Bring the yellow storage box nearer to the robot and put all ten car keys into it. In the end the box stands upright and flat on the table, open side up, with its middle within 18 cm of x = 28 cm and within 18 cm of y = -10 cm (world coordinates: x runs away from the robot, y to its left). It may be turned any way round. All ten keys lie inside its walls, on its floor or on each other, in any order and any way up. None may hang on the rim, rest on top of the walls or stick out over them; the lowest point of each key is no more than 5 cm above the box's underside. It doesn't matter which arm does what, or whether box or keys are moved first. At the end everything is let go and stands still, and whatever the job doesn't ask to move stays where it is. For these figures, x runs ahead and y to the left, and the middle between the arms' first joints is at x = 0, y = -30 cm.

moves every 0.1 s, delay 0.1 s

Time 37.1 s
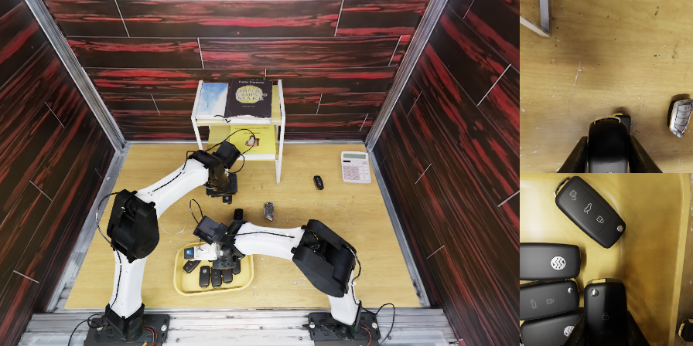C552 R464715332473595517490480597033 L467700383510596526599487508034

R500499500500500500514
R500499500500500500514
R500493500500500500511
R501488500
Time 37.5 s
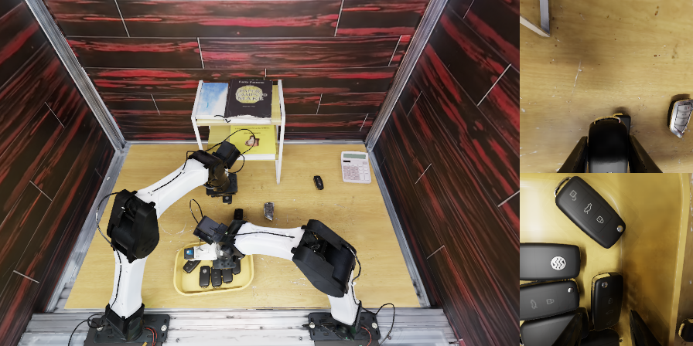C552 R464715332473595517490480597046 L467700383510596526599487508034

R510471504500504500500 L496495498
R518454508499507500500 L491490495500500501490
R541449520499516501500 L474488481499499502490
R561449530498524502500 L458484467500499503490
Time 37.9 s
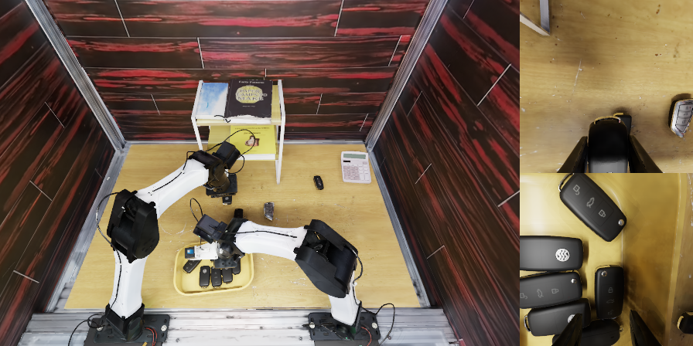C552 R467709333475595517492481598046 L466702381509596525599489508034

R578465538497531502500 L446482453501498504490
R586484538494534500500 L445479450504499503490
R585497536493534499500 L456483445505499503490
R581499538493533500500 L465489440504500504490
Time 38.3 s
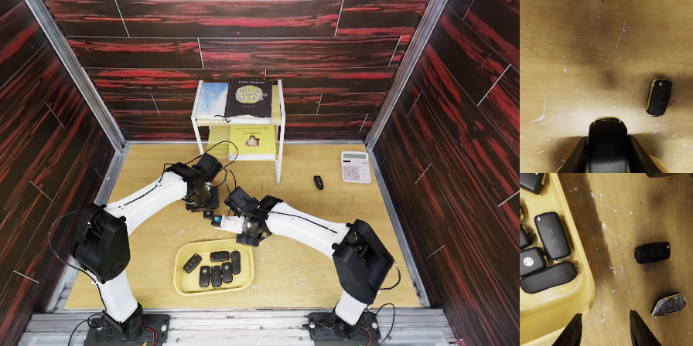C552 R491701349480595522526483595046 L449699362504597522599493511034

R576496541494533502505 L478493435503499505490
R573492543495533503505 L488495429503499505490
R569491545496532504510 L496503435502498504490
R564491549496532504508 L497511443501496504490
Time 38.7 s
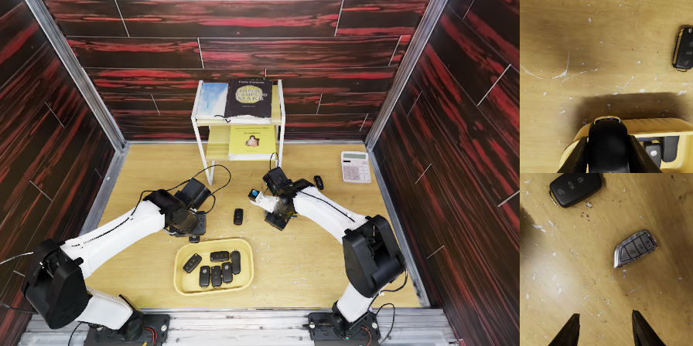C552 R517702364487596523559488580054 L445698339502597525600496507034

R560493555496532505511 L495526466500494504490
R559496556495532505507 L495537484501494503490
R558500557495533505511 L496540497502494501490
R557501558496533505507 L500538505503496500490
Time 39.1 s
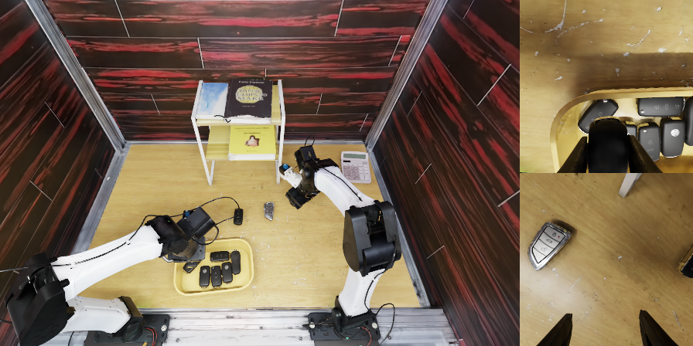C552 R536701385491596525583493556068 L443709328497597522599501510034

R554513560496533505505 L504526508504497499490
R552524560496534506500 L505515509504498499490
R542535549496529505500 L504504508504499498490
R534541538496525505500 L502501506
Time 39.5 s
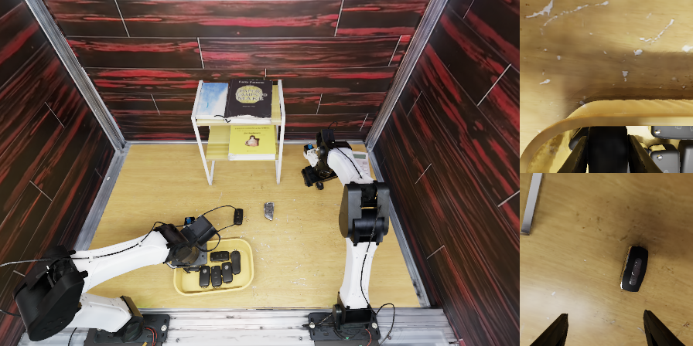C552 R551707405495596527595497530072 L444716329497597524599500512034

R520538520497516503500 L499501503
R510532512500511502500 L498501501
R505519507501506501500 L497501500
R503512505502504501500 L496501499
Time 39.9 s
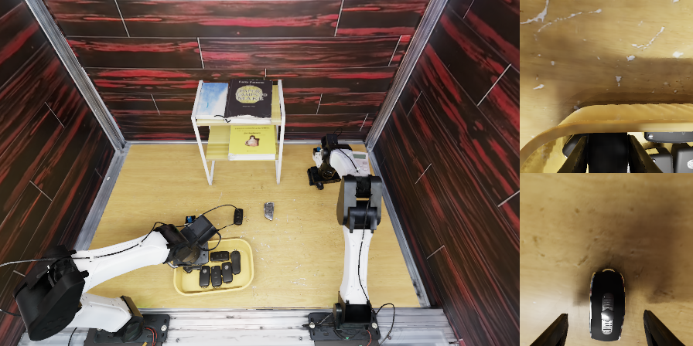C552 R558720411496597523599501515072 L445716330499597525599498512034

R503508503501503500500 L496501499
R503506500 L497501499
R503505499
R504505498
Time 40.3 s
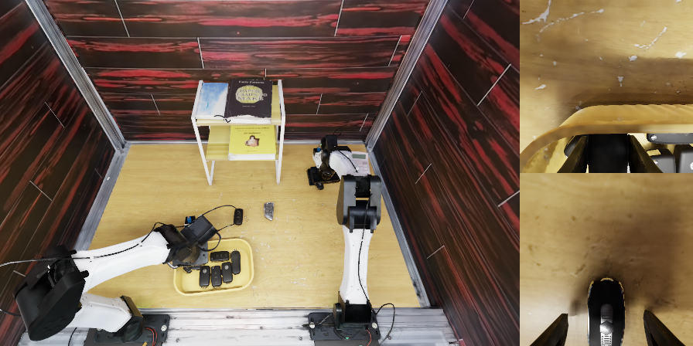C552 R558722413496597526599500514072 L445716330498597526599498512034

R503505497
R503505497498503500500
R503505497
R503504498
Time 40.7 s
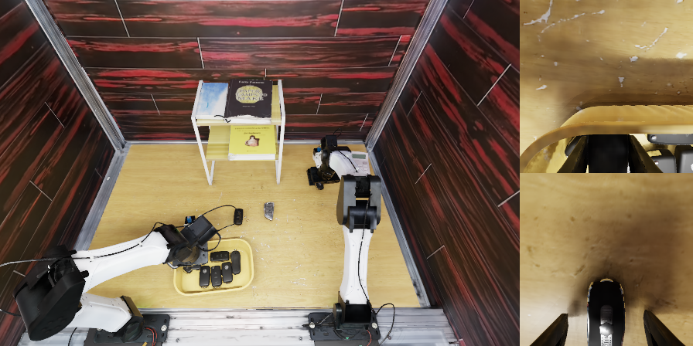C552 R558722413496597525599501513072 L444716330498597526599499512034

R503502498
R502500499
R501499499
hold
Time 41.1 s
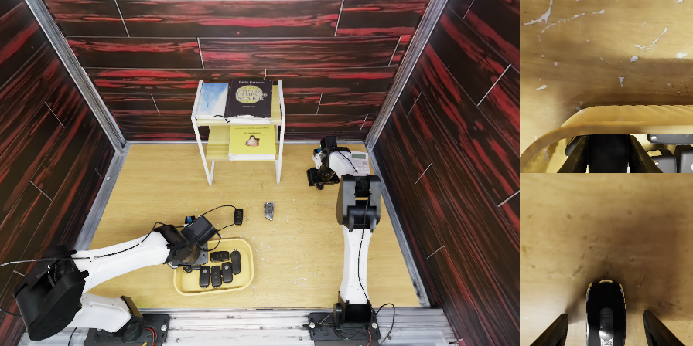C552 R558723413496597525599501512072 L444716330498597526599499512034

hold
hold
hold
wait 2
R500499500501499500460 L500499500500500500514
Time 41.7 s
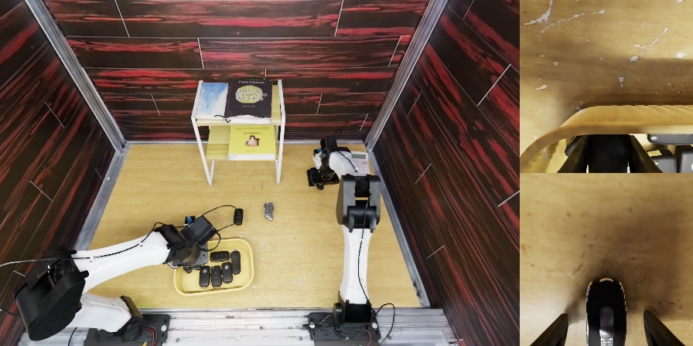C552 R558723412496597524599501512072 L444716330498597526599499512034

R500499500501499500460 L500499500500500500513
R501500500500499500466 L500495500500500500510
R500500500500500500488 L500490500
R500496500501500500489 L506471507
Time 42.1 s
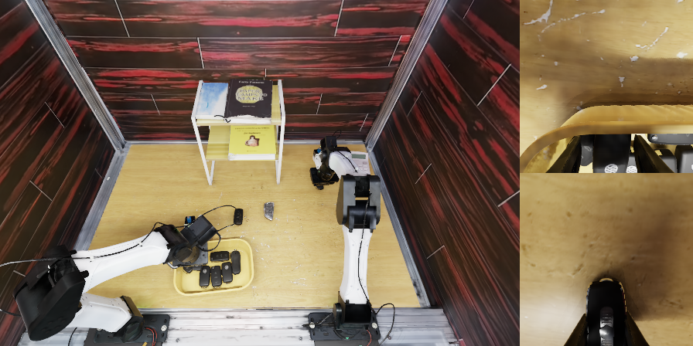C552 R557723412496597524599501512032 L444716330497597525599500512046

R500493500500500500489 L512451515501501500500
R496476495500499500489 L529441535502504499500
R491459491 L538445547500506500500
R476441476 L542468555497508503509
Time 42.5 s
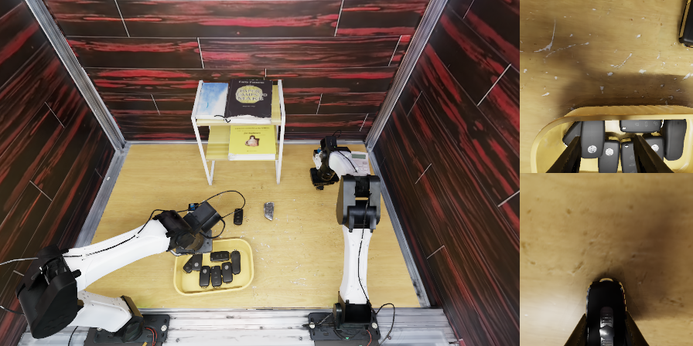C552 R557723411496597522599502512032 L451702338500596529599497511046

R462423465504500500490 L543485557496509503509
R447425455506500501490 L545502557496509502516
R440438448506501501490 L548511557497510501512
R442466444504503501490 L541531548498509500513
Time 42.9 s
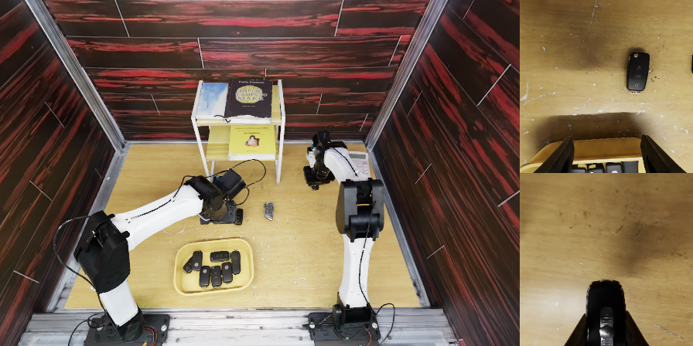C552 R543704398495597523599501515032 L468699361499596527600501503065

R446486443501504501490 L533547538498508499507
R452493450502505501490 L519556521498505498500
R456489461505506501490 L514556516500503496500
R470484479508506502490 L511538512502502495500
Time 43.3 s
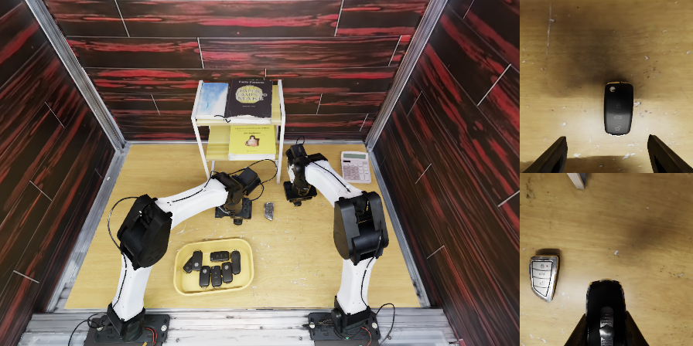C552 R526705377497598517599500517032 L474717369497597524600504498071

R481482491509506502490 L510525510503502495500
R493484501508506502490 L509511509502501495500
R499486505507505502490 L508504508502501495500
R500487505506503502490 L506503505501501496500
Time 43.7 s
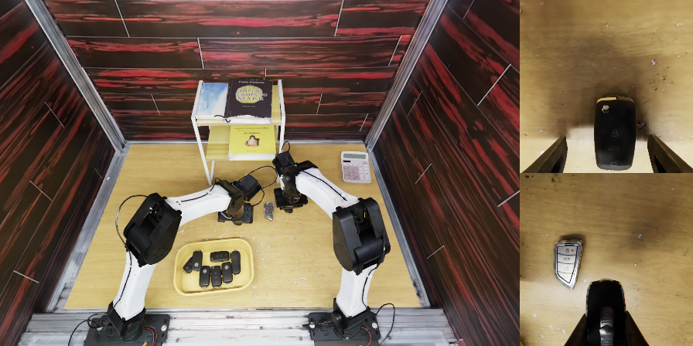C552 R521704373497598520599500513032 L475722370498597525600502497071

R500487505506502502490 L504503504
R500486505506502502490 L503503502
R499486505506501502490 L502503502
R499487504505501501490 L502503502
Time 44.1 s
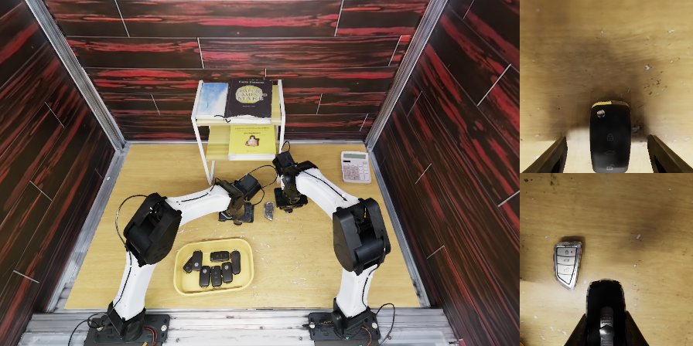C552 R521703374496598522599501512032 L476722371500597526600501497071

R499491503504501501490 L501503501
R500497502 L501502500
L500502499
hold
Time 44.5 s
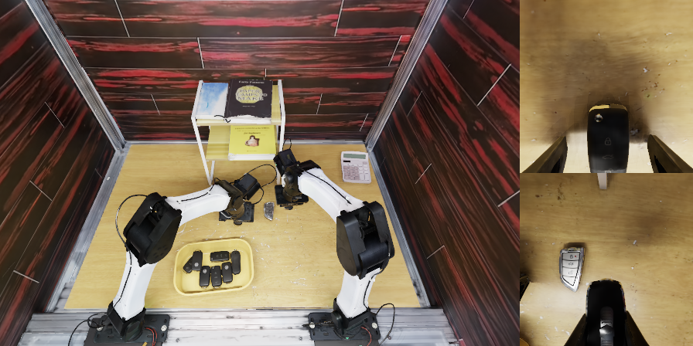C552 R521700375496597525599501511032 L476723371502597526600499496071

hold
hold
hold
L500500500500500501460
L500501500500500501460
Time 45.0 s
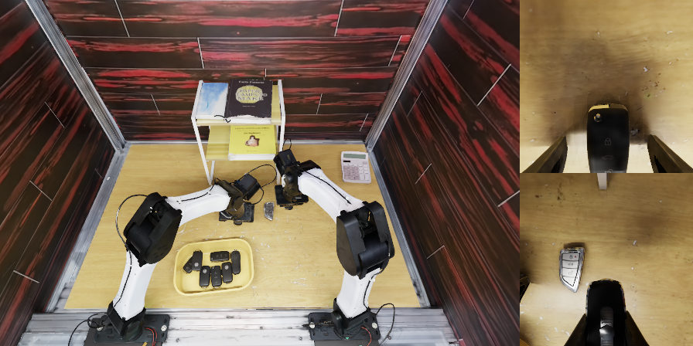C552 R521700375496597525599501511032 L476723371501597525600499496054

L500501500500500501467
L500500500500500500487
L500495500500500500487
L500490500500500500488
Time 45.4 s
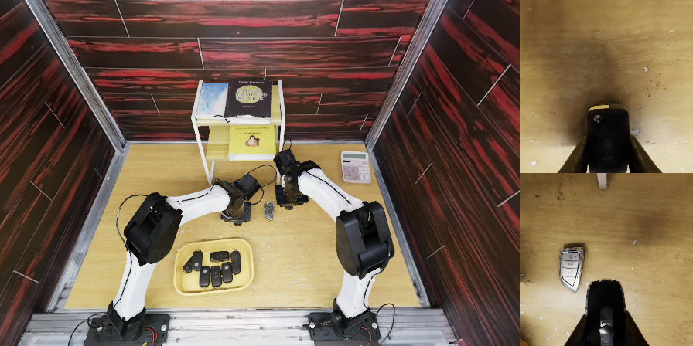C552 R521700375496597525599501511032 L476723371501597525600500496033

R496495495 L491469494
R493489491 L483449489500499500490
R478488473 L460432475501497500490
R465486456 L443421466503496498490
R453488440 L427437456503495498490
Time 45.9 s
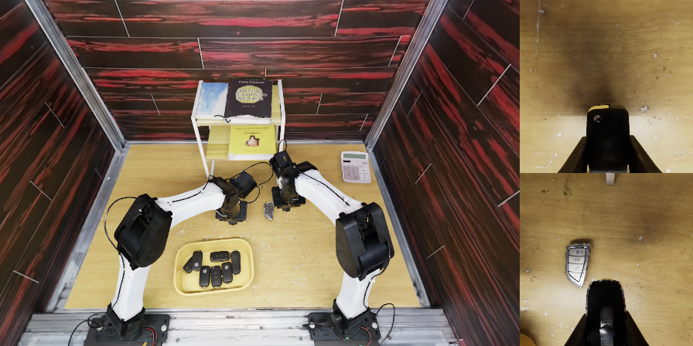C552 R515698369495597526599501513032 L467711365500597524600501498033

R449493432 L422460452502495499490
R451498431498505500490 L426483453500496500490
R453500432498507499490 L433493456500497500490
R454503434498509499490 L456492471
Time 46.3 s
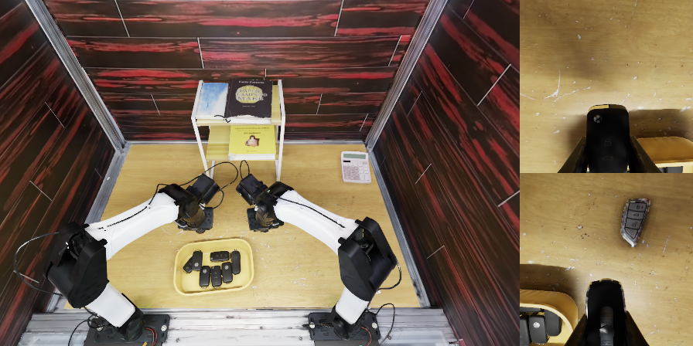C552 R495697346493597525598503519032 L442703349497597523600502506033

R454506435499509499490 L474490482503500498490
R454521438499509498490 L492491494503501498490
R453536442499509498490 L498494497502501498490
R463548458499509498490 L500494499502501498490
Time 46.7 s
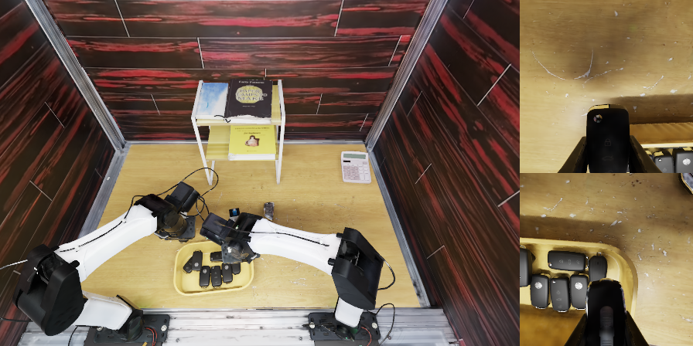C552 R478701322494597523598502518032 L435702344496597524600502506033

R471550473501509499490 L500493499502501498490
R484537491502508500490 L500493499502500498490
R494526500502507500490 L500493500502500498490
R499514504502505500490 L500494500502500498490
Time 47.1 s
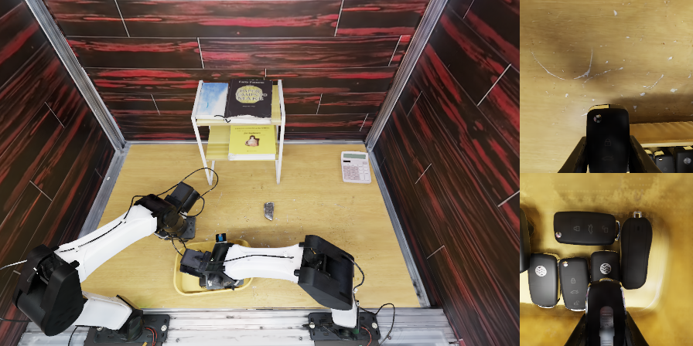C552 R471714315495597523599502513032 L435702344497597524600502506033

R500508504502503499490 L500495500
R502507503502502498514 L500498499
R503506502501501497514
R504501502501501496511
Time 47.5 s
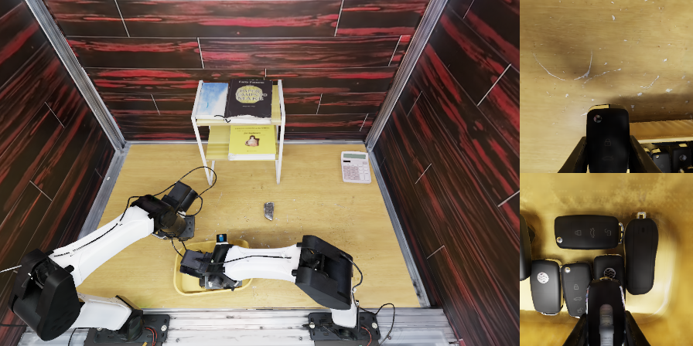C552 R470714315493597524599505511044 L435700344499597526600500506033

R505496501501500496500
R510477510500501496500
R514459519500502497500
R525455541501504498500
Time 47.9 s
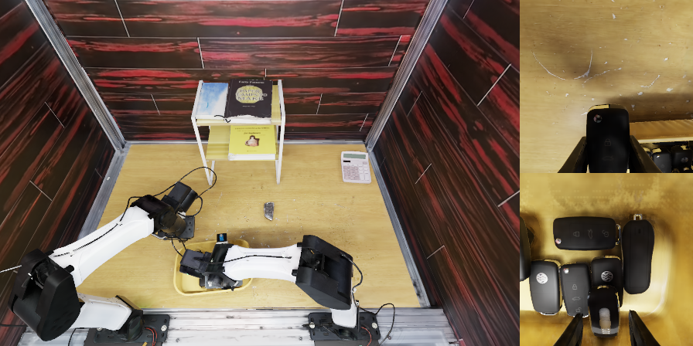C552 R471712316494597524599503510045 L435700344499597525600500506033

R537458560501505498500
R548472571500505497505
R549485574499503496505
R546493572499501497514
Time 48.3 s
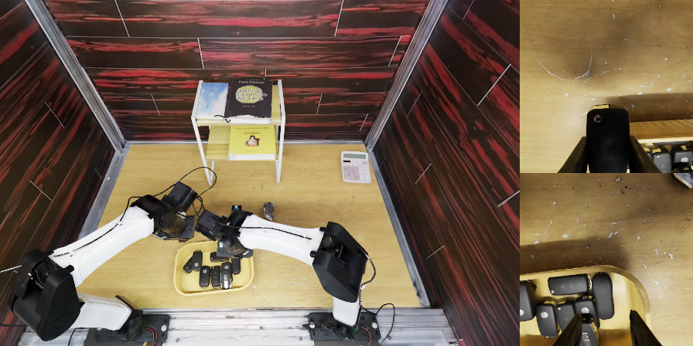C552 R481702337497596527600504498048 L435700344499597525600500506033

R541494571499500498512
R538505572498499499518
R536518573498499499512
R530538562497498498510
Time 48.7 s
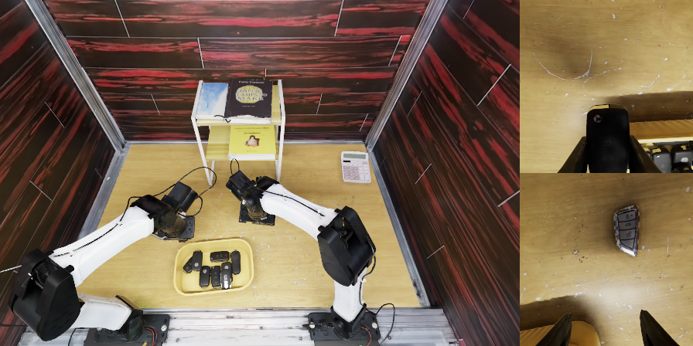C552 R497701362501596527599502489069 L435700344499597525600500506033

R521548551498498499500
R507549532499496501500
R496547519500495503500
R493535509500495503500
